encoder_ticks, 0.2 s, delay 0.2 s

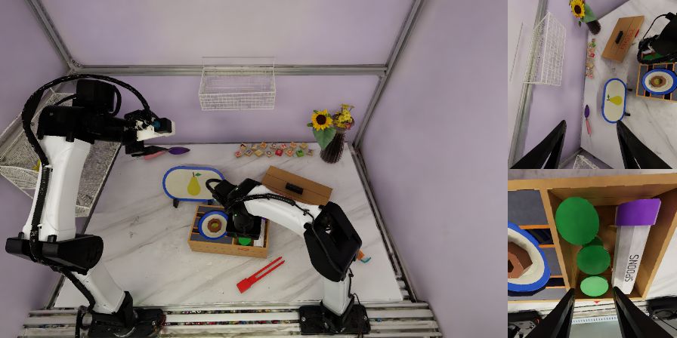R joints 47 106 84 -66 0 55, 229 -41 103, 1 1 -100, -12 -99 -1, 51. L joints -6 103 134 -82 29 81, 385 177 398, 51 -54 -67, -81 -5 -58, 64. Camera -125 -61 881, 63 -2 -77, -2 -100 0
2588,3258,3001,1299,2051,2670,51,1975,3218,3574,1116,2377,2969,64

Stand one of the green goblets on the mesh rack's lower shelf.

2588,3264,2954,1356,2047,2670,52,1975,3218,3574,1116,2377,2969,65
